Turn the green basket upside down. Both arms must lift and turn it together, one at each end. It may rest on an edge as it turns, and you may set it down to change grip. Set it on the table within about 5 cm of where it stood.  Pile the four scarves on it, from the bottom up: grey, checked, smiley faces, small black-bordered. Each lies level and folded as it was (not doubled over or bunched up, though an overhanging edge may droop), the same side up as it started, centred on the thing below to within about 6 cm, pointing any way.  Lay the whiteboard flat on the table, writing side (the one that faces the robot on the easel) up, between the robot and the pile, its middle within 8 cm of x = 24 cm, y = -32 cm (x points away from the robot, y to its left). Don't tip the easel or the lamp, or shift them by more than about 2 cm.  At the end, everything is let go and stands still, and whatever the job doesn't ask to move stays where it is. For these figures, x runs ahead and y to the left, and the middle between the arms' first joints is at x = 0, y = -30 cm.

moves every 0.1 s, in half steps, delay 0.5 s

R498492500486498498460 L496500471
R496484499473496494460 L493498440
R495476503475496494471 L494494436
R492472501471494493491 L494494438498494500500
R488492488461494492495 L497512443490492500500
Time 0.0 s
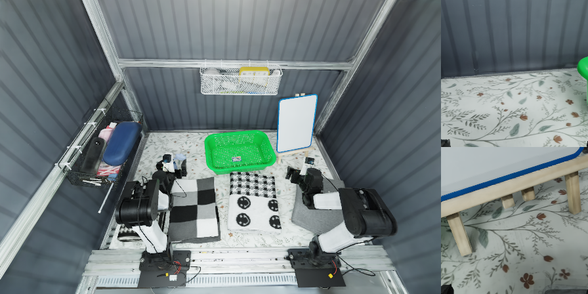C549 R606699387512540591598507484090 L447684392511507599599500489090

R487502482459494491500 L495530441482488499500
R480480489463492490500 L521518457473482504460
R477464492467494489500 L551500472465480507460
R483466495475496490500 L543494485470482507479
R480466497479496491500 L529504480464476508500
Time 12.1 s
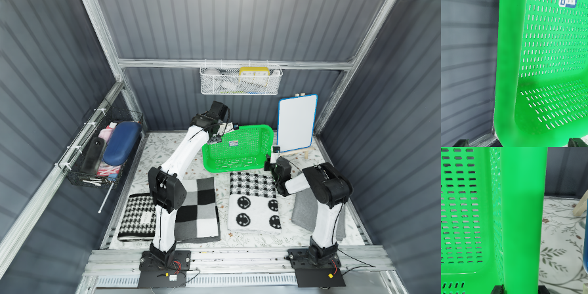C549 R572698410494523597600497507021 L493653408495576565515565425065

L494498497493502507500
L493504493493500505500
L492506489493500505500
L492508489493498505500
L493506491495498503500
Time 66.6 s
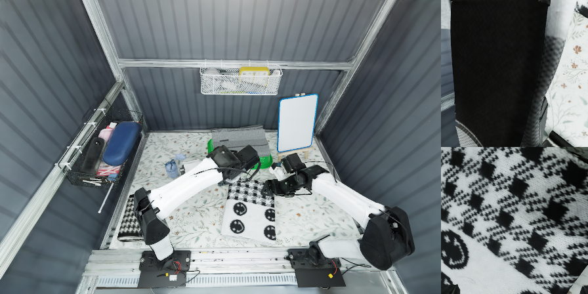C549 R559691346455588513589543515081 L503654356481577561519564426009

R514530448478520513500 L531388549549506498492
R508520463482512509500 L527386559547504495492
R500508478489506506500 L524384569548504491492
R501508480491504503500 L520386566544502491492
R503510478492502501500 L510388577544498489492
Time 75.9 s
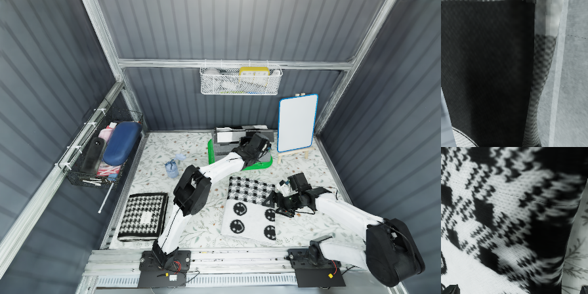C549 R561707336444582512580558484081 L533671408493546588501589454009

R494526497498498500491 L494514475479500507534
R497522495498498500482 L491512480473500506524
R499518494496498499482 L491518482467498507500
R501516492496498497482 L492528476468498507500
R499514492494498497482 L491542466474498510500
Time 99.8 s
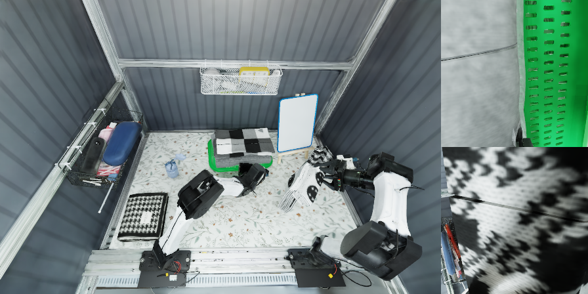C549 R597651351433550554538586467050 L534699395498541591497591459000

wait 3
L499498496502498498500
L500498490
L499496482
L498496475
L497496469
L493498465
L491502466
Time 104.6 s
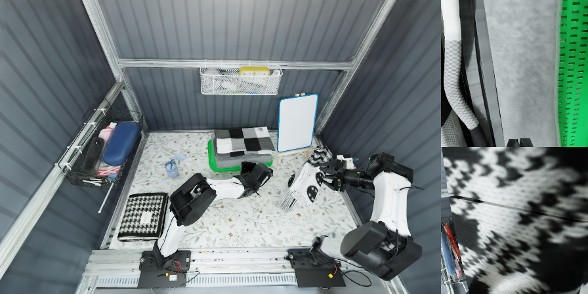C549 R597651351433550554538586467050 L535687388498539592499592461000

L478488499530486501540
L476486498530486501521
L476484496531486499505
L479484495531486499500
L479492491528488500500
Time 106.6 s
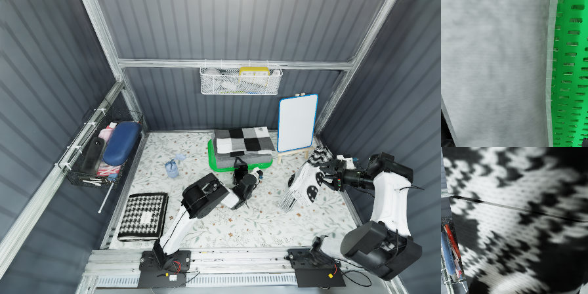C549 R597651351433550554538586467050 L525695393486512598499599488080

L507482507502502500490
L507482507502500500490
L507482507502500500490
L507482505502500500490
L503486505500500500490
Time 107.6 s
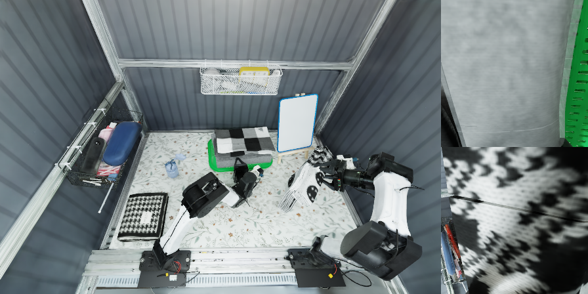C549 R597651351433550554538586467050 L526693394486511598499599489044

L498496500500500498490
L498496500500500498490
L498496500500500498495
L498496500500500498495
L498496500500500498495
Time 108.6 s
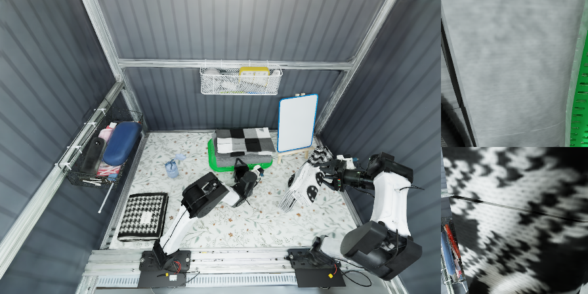C549 R597651351433550554538586467050 L526692395486511598498599489030

hold
L498504498494500501500
L497512495488500502500
L497514493481500503500
L495516493477500502500
L497514491473498502500
L497514491471498504500
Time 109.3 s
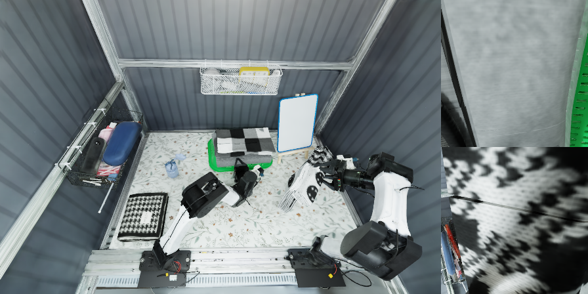C549 R597651351433550554538586467050 L526692395486511598499599489030

L499514492469498503500
L498512489469498503500
L498512488467498503500
L496510487465498503500
L494508485463498502500
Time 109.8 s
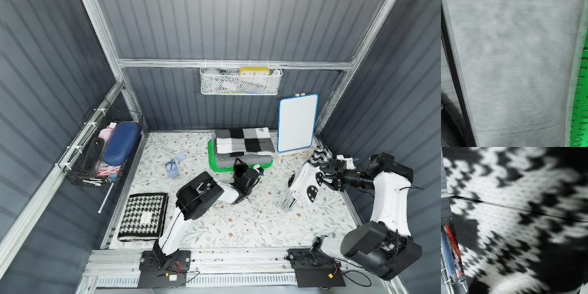C549 R597651351433550554538586467050 L526692394487523596500597477030

L495506483461498502500
L495504483459498502500
L493502481457500503500
L493498481455500501500
L491496480455498501500
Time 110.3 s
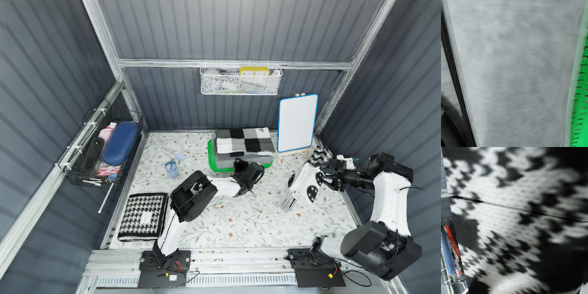C549 R597651351433550554538586467050 L526691393488540591502591460030

L491496482455498501500
L492498485455498501500
L494508489455498503500
L493520491457498505500
L495528495460498508500
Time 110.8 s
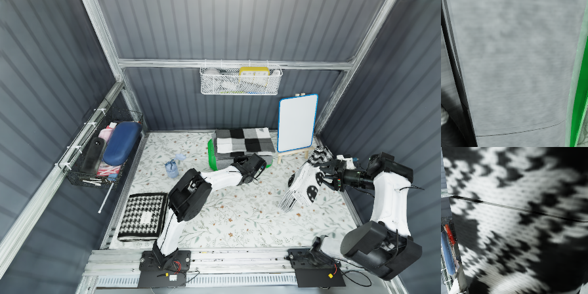C549 R597651351433550554538586467050 L526690392489559580505580441030

L496528499467498507500
L499524506477498504500
L502522512485498504500
L502524511491498505500
L503526509495498505500
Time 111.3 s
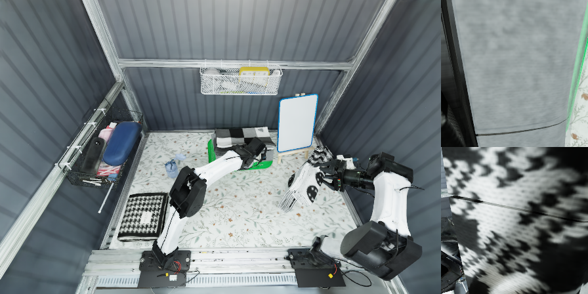C549 R597651351433550554538586467050 L526682393493576564509565424030

L501528506497498506500
L501528506497498506500
L501528506499498508500
L501528506499498508500
L501524506499498506500
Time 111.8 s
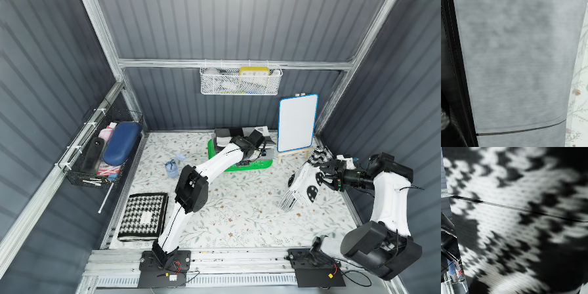C549 R597651351433550554538586467050 L526681394494583556510556418030

L501514506
L501500506
L501490506
L499488506
L499492504
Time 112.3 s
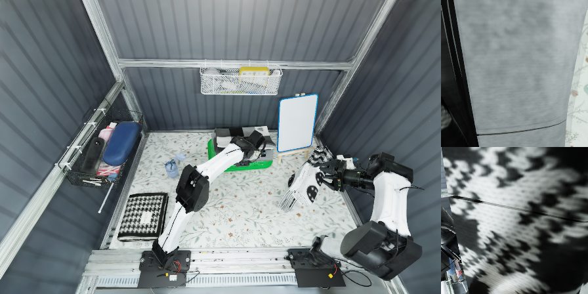C549 R597651351433550554538586467050 L526684394492584554510554417030

L500496502
hold
hold
hold
hold
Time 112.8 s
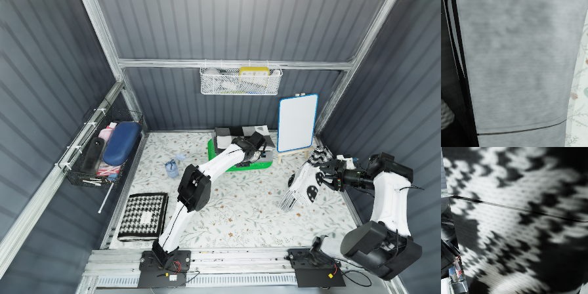C549 R597651351433550554538586467050 L526685394491584554510555417030

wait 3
L499498504498502500500
L497498506496504501500
L494498513494506501500
L487506516491508503500
L481514519487510504500
L481518519485510504500
L483520518484510501500
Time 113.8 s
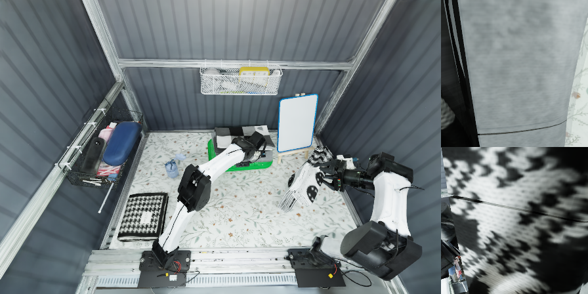C549 R597651351433550554538586467050 L526684395491583555510556418030

L485522516484510501500
L486524512486508502500
L488524512486508502500
L494528501488506500514
L497530493490506498513
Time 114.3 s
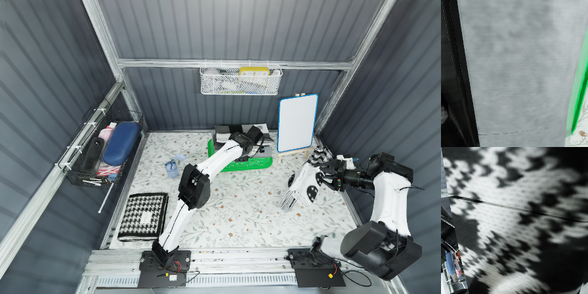C549 R597651351433550554538586467050 L524681400493583556509556418030

L499532480490504500520
L498528471490504500512
L501490466496504497508
L503464458500504498500
L506438448505504497500
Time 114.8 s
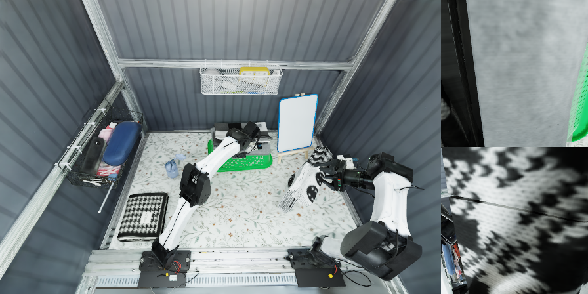C549 R597651351433550554538586467050 L522681404493583555508555417042

L512426439505506495500
L506448446501506496500
L498476459496506499500
L491502470491504503500
L490514474489504504500
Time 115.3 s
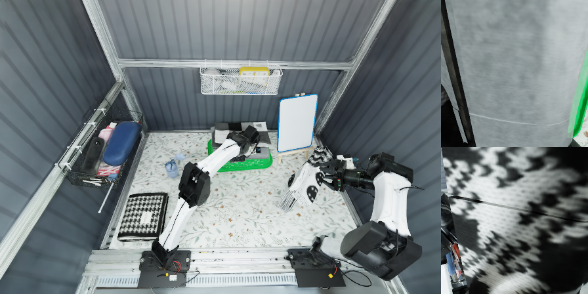C549 R597651351433550554538586467050 L522683401491583554507555417055

L492512476489504502500
L493508479489504502500
L495506479492504501500
L497498483494504499500
L500496488
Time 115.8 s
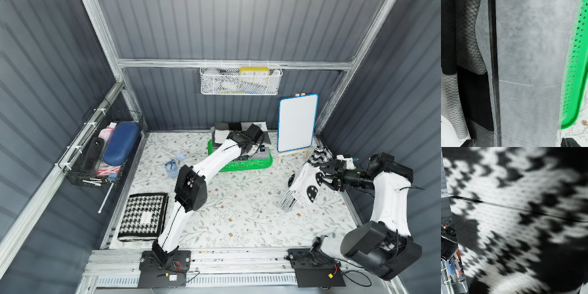C549 R597651351433550554538586467050 L524675397494581558508559419055

L503496494
L505500497
hold
hold
hold
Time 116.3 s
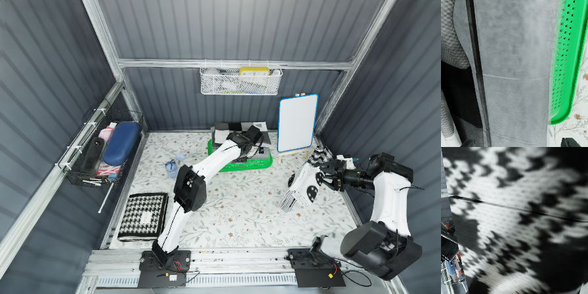C549 R597651351433550554538586467050 L522676395493583556506556418055

hold
L520494525506500503493
L539488549512500504493
L554490569517500505500
L534522578517500511500
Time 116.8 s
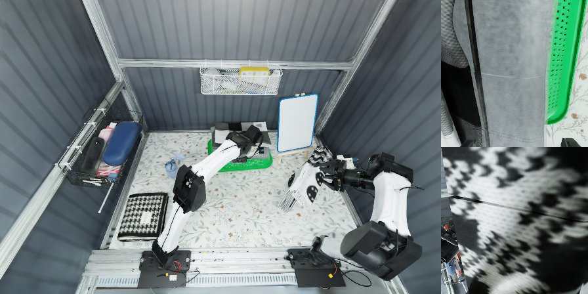C549 R597651351433550554538586467050 L522676394494583555506555417055

L508546580516498515500
L490550565510498516500
L488548563511496510500
L487552567511494506500
L491560557507494505500
L493568545503494505500
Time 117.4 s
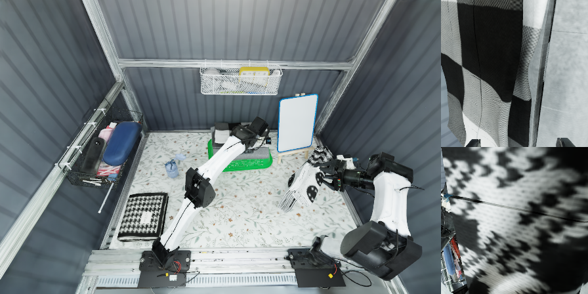C549 R597651351433550554538586467050 L531668404499576565508565424049

L495562534501494504500
L492562525499496506500
L492548523501496506492
L492538523501496504492
L493528519502494502483
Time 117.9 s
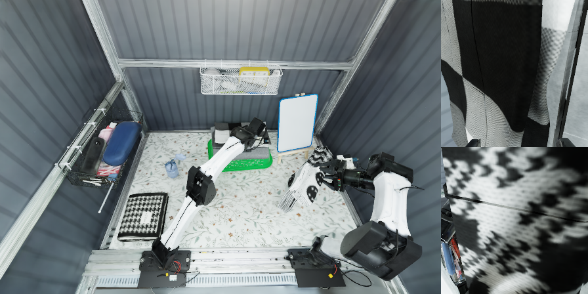C549 R597651351433550554538586467050 L530672411497573568505568427049

L493528519502494502487
L491530517502494502483
L492534515502494502483
L492532515502494502485
L492520515504494503489
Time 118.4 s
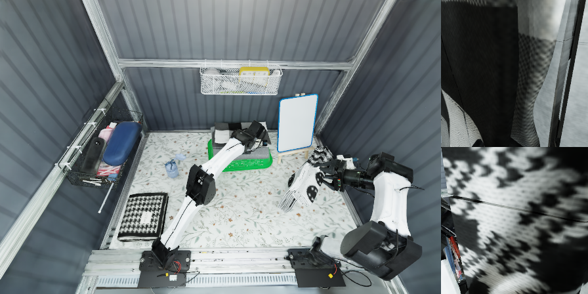C549 R597651351433550554538586467050 L530678413496574567504567426038

L492516515504494501491
L492516513502494502492
L492516513502494502495
L492514513502494502495
L492516513
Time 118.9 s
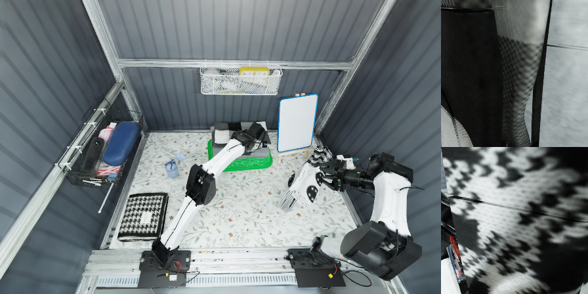C549 R597651351433550554538586467050 L530680413495574567503567426009

L492514513
L490506513502496502492
L488500510501496504492
L490484511504496503492
L492470511508498501492
L493472509508498501492
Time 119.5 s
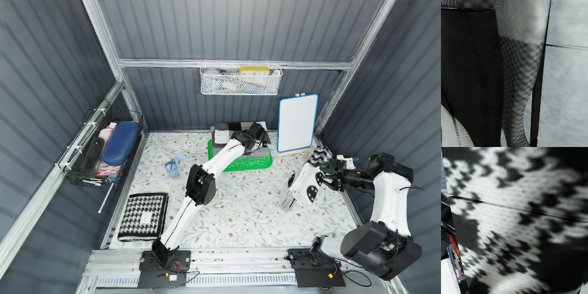C549 R597651351433550554538586467050 L530680413495574567503567426009

L491476507506498501492
L493478507506498501492
L493478507
L493482507
L493486505
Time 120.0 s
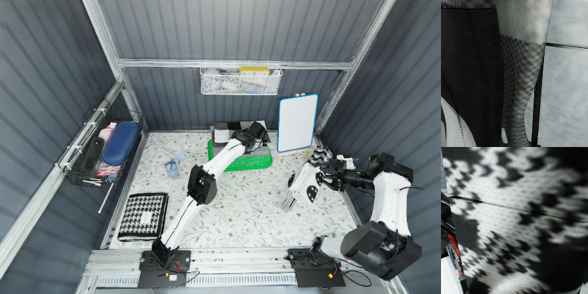C549 R597651351433550554538586467050 L530679414494573568504568427009

L493488505
L493488505
L495490503
L495490503
L498492502
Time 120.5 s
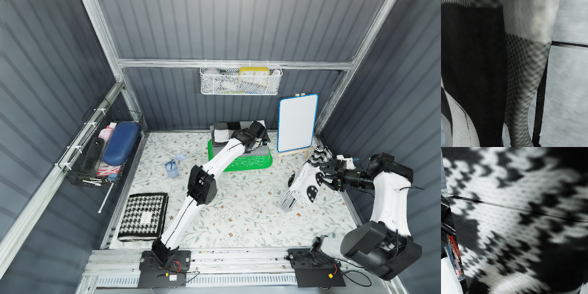C549 R597651351433550554538586467050 L530678414494572569504569428009

L500492502
L500492500
L500492500
L500494500
L502494500
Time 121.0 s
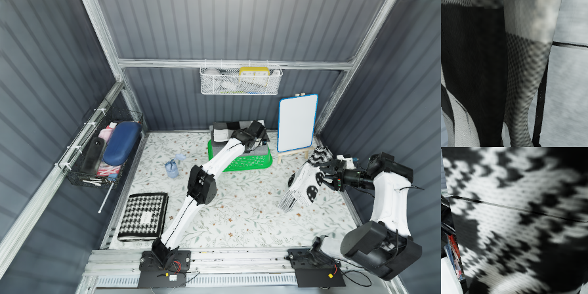C549 R597651351433550554538586467050 L529678415493572569504570428009

L502494500
L502494500
L502496500
hold
hold
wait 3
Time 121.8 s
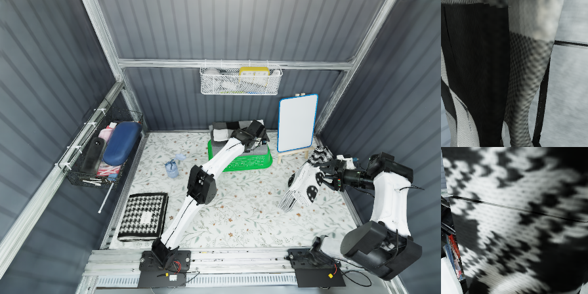C549 R597651351433550554538586467050 L529677415492571570504570429009

hold
L503482507508502499492
L504462513516504501492
L503444521524506500492
L502422523531506499492
L502404527533506497492
L501392533535506493492
L501396533536504492492
L500398528534504491492
L501410518530502491492
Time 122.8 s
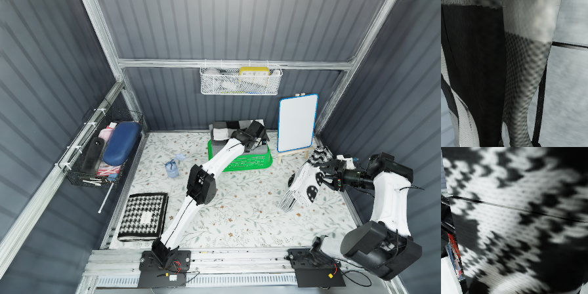C549 R597651351433550554538586467050 L529677417491569572501573431009

L504422511524502490492
L505430505520502489492
L506434503518502491492
L506436501516502488492
L506436501516502488492
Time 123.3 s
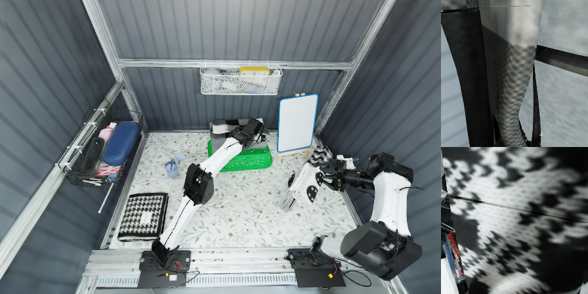C549 R597651351433550554538586467050 L527669422492559580497580440009

L506440501514500488492
L508448501512500490492
L508464501509500491492
L506478501507500495492
L504484503505500497492
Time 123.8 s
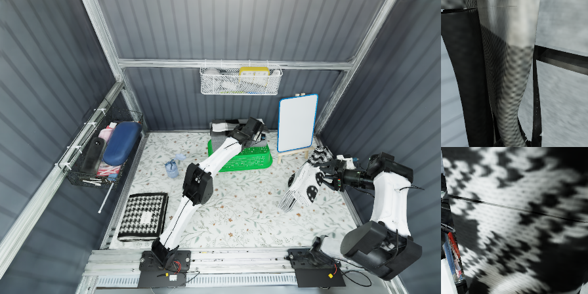C549 R597651351433550554538586467050 L527667422492557582497582443009

L502488500
L502492500
L502492500
L500492500
L500494500
